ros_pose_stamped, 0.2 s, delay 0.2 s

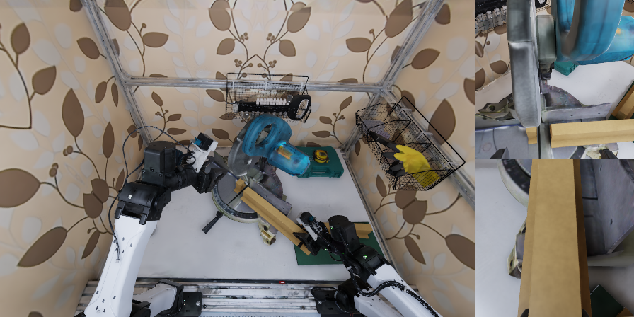R 206 -153 135, 54 58 -61, 74 -67 1, 30. L 287 144 431, 60 -70 -40, -75 -66 2, 60. Camera -92 96 909, 65 -2 -76, -1 -100 2
right_pose: {position: {x: 0.2057, y: -0.1529, z: 0.1348}, orientation: {x: -0.819, y: -0.366, z: -0.405, w: 0.173}}
right_gripper: {position: 0.0299}
left_pose: {position: {x: 0.2869, y: 0.1436, z: 0.4311}, orientation: {x: 0.763, y: -0.340, z: 0.497, w: 0.236}}
left_gripper: {position: 0.0604}

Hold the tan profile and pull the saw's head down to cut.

right_pose: {position: {x: 0.1859, y: -0.1406, z: 0.1245}, orientation: {x: -0.829, y: -0.361, z: -0.392, w: 0.171}}
right_gripper: {position: 0.0096}
left_pose: {position: {x: 0.3090, y: 0.1471, z: 0.3710}, orientation: {x: 0.780, y: -0.309, z: 0.490, w: 0.235}}
left_gripper: {position: 0.0744}
